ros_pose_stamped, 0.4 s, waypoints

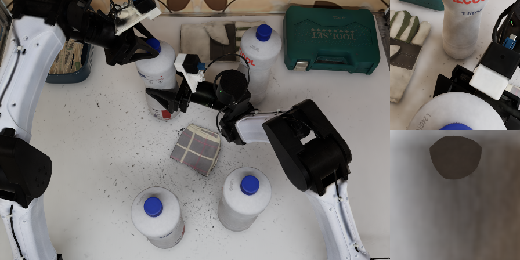R 447 91 136, 30 95 11, 95 -30 -4, 76. L 449 94 253, 15 -75 -64, -97 -23 5, 30. Camera -1 -2 854, 40 1 -92, 0 -100 -1
right_pose: {position: {x: 0.4469, y: 0.0912, z: 0.1364}, orientation: {x: -0.546, y: -0.382, z: -0.594, w: 0.451}}
right_gripper: {position: 0.0759}
left_pose: {position: {x: 0.4490, y: 0.0944, z: 0.2527}, orientation: {x: 0.716, y: -0.554, z: 0.319, w: 0.279}}
left_gripper: {position: 0.0301}

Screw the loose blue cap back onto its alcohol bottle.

right_pose: {position: {x: 0.4343, y: 0.0958, z: 0.1344}, orientation: {x: -0.514, y: -0.408, z: -0.582, w: 0.481}}
right_gripper: {position: 0.0592}
left_pose: {position: {x: 0.4388, y: 0.0958, z: 0.2518}, orientation: {x: 0.676, y: -0.597, z: 0.319, w: 0.291}}
left_gripper: {position: 0.0135}
